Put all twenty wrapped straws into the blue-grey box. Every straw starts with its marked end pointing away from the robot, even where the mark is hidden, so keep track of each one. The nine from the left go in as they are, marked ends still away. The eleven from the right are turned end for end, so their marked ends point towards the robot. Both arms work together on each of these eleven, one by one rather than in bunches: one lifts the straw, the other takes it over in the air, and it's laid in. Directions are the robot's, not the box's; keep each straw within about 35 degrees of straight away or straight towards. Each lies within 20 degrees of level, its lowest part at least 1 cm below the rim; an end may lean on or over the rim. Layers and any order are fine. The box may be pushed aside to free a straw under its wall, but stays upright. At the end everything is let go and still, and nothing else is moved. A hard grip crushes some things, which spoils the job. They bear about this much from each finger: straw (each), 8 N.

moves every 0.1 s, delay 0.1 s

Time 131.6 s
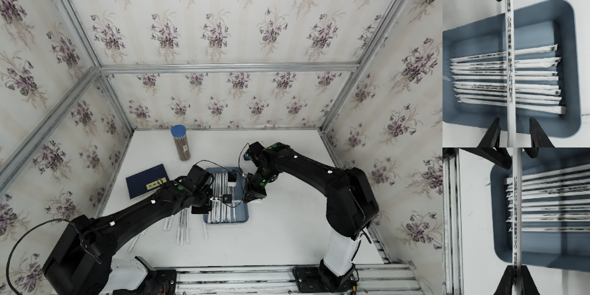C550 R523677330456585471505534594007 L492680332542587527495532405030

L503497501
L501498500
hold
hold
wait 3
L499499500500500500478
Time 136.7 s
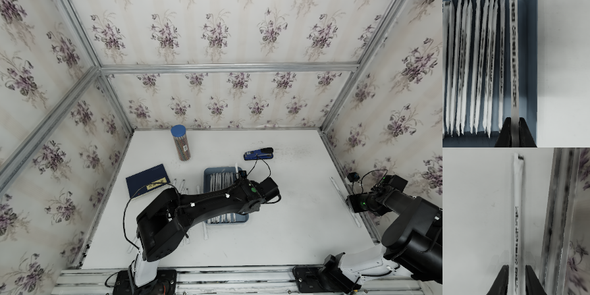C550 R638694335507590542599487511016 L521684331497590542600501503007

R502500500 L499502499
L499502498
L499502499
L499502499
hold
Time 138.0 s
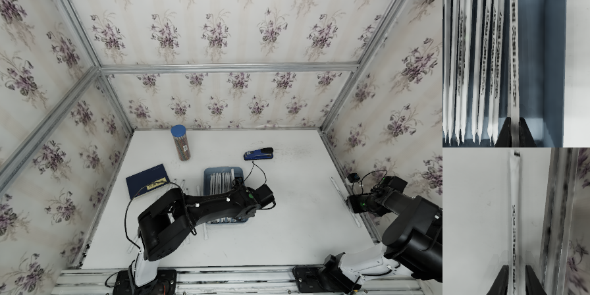C550 R639696334508590542599487510016 L516694329493591540600506503007

R500507500 L509510506502501495500
R501506501 L509502506502500495500
R501506501 L507500505501500496500
R500505501 L506501504501500497500
R500505500 L505501504
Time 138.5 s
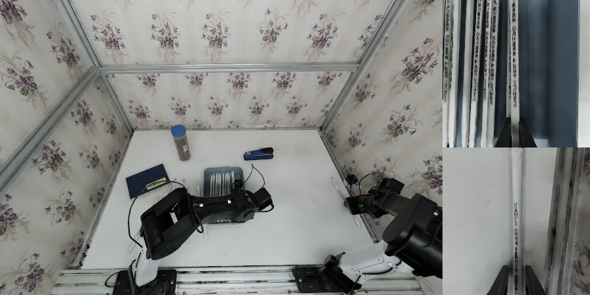C550 R638699334508590542599487510016 L517697329495591541600504502007

R500503500 L503501503
L502501502
R499502499
R499502499
R498502498
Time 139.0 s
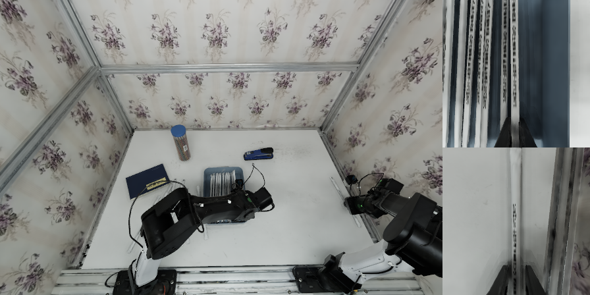C550 R639700335509590543598486510016 L518698330497591542600502502007

R498502498
R498502498
R498502498
R498502498
R498502498
R498502498
R498502498
R498502498
R499501499 L500499500500500500510
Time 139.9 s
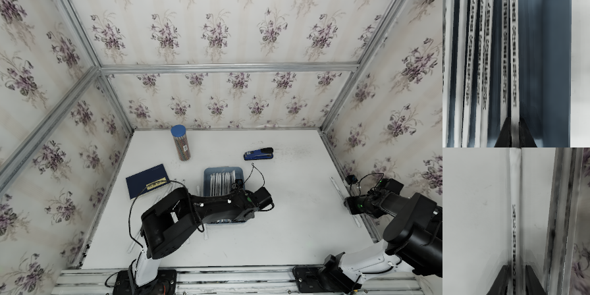C550 R639700335509590543598486510016 L518698330497591542600502502007

R500501500 L500499500500500500510
R500501500500499501492 L500499500500500500506
R500501500500499501492
hold
hold
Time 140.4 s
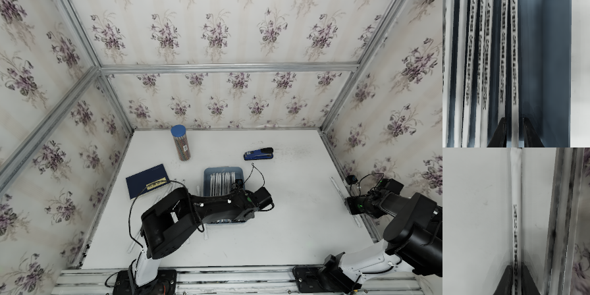C550 R639700335508590544599486510008 L518698330497591542600502502017

hold
hold
R500489500 L498485500500502501500
R500477500 L497470500500505501500
R493456501499497500500 L490444500501517503500
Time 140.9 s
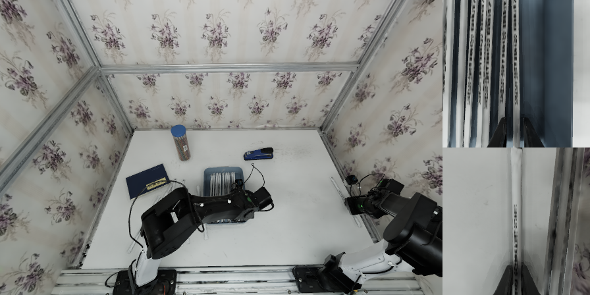C550 R639700335508590544599486510007 L518698330497591542600503502017

R488436502501495500500 L487418501502528503500
R471430503502489500500 L480412502504541504500
R451438501501482503500 L475421501505551506500
R423463496498474508500 L470453497505558510514
R409480493496470512500 L468482493506562513514
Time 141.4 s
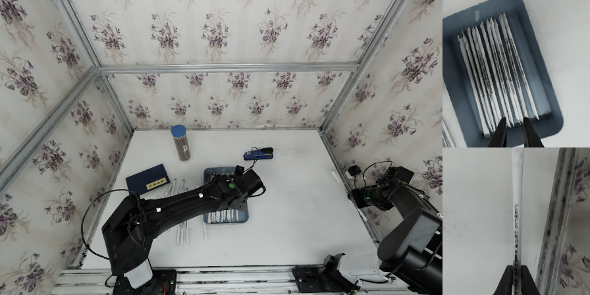C550 R630682335501591542597489521007 L509673332508590543593509465020

R401487492496467513500 L470497492508565513507
R398491490496466513500 L477495495510566508500
R398492489495466512500 L484489499514567502500
R399491490495467512500 L488487501516567498500
R401490491495468512500 L493491500515560497500
